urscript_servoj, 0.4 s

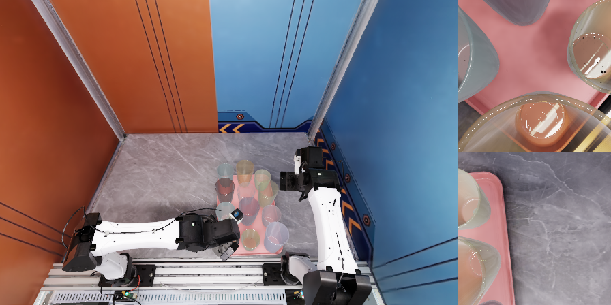R joints -6 66 70 -65 -1 -1, 271 -334 219, 49 -4 -87, -9 -100 0, 93. L joints -81 95 76 -50 -14 -28, 102 -63 132, 31 -30 -90, -75 -66 -4, 93. Camera -127 -87 880, 64 1 -77, -1 -100 -1
servoj([-0.1055, 1.1583, 1.2253, -1.1382, -0.0095, -0.0137]) # right
rq_move(3) # right
servoj([-1.4063, 1.6604, 1.3349, -0.8786, -0.2486, -0.4971]) # left
rq_move(2) # left

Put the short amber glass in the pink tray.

rq_move(0) # right
servoj([-1.3503, 1.5587, 1.6365, -1.2861, -0.2952, -0.6047]) # left
rq_move(0) # left
